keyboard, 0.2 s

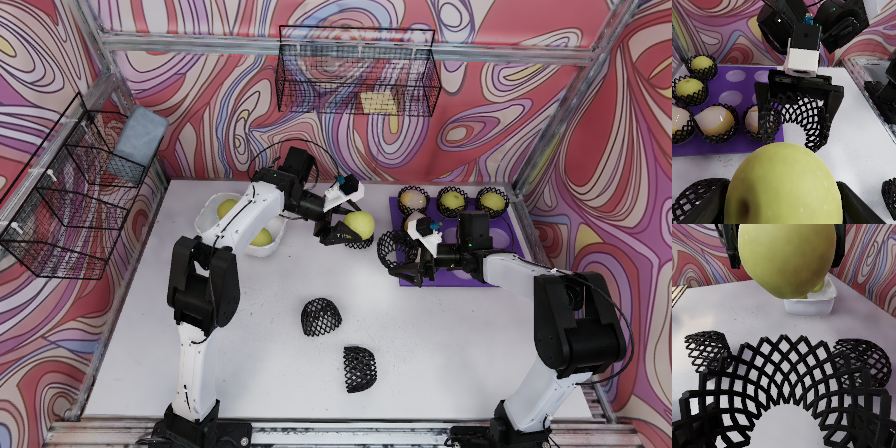R 165 739 492, -93 31 20, 23 5 97, 89. L 64 662 520, 90 43 -11, -8 -7 -99, 72. Camera 886, 2 78 62, 100 -3 0

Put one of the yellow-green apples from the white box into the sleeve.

R> x11 L> d1 s1 x2
